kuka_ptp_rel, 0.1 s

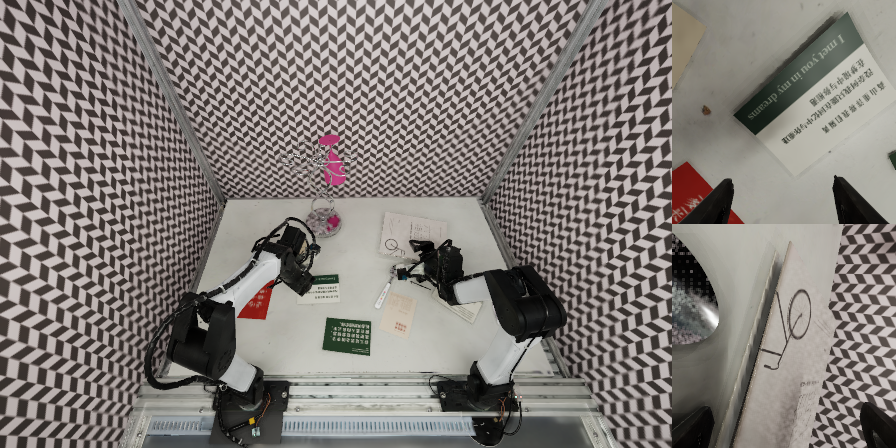R joints 8 103 34 42 -13 -97, 423 -201 50, 81 35 -46, 43 18 89, 92. L joints -19 89 62 -49 3 18, 299 189 85, 20 -14 -97, -61 -79 -1, 67. Camera -108 61 881, 63 1 -78, 0 -100 -1

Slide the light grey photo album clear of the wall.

R: PTP_REL {A1 -0.04, A2 0.00, A3 -0.07, A4 0.20, A5 0.04, A6 0.16}
R: GRIP(92.6)
L: PTP_REL {A1 -0.82, A2 0.62, A3 -0.13, A4 0.78, A5 -0.05, A6 -0.97}
L: GRIP(67.5)
